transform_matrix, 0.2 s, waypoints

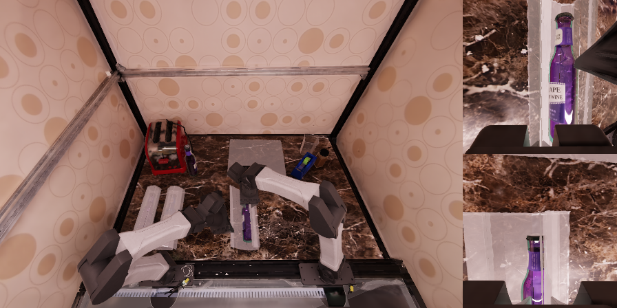R 248 -17 71, 22 -3 -98, 0 -100 3, 23. L 144 57 62, 26 -55 -80, 2 -82 57, 3. Camera -125 62 876, 64 -1 -77, -1 -100 0
right matrix: 0.976 -0.002 0.216 0.248 0.004 -1.000 -0.027 -0.017 0.216 0.027 -0.976 0.071; gripper: 0.023
left matrix: 0.967 0.016 0.255 0.144 0.159 -0.820 -0.550 0.057 0.200 0.573 -0.795 0.062; gripper: 0.003

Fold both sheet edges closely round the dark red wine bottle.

right matrix: 0.970 -0.004 0.242 0.252 0.000 -1.000 -0.017 -0.008 0.242 0.017 -0.970 0.081; gripper: 0.033
left matrix: 0.966 0.014 0.259 0.145 0.160 -0.819 -0.550 0.056 0.204 0.573 -0.794 0.064; gripper: 0.000
